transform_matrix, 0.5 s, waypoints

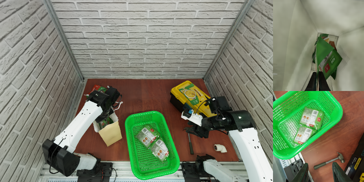R 155 -209 251, 22 48 -85, 90 -43 0, 40. L 234 267 214, 22 33 -92, 68 -73 -10, 3. Camera -121 59 883, 63 1 -78, 1 -100 0
right matrix: 0.363 0.904 0.224 0.155 0.767 -0.427 0.479 -0.209 0.529 -0.002 -0.848 0.251; gripper: 0.040
left matrix: 0.703 0.676 0.221 0.234 0.597 -0.729 0.333 0.267 0.386 -0.102 -0.917 0.214; gripper: 0.003

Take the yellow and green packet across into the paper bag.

right matrix: 0.364 0.904 0.223 0.154 0.767 -0.427 0.479 -0.209 0.528 -0.003 -0.849 0.251
left matrix: 0.718 0.674 0.175 0.226 0.596 -0.724 0.348 0.271 0.361 -0.146 -0.921 0.206; gripper: 0.000
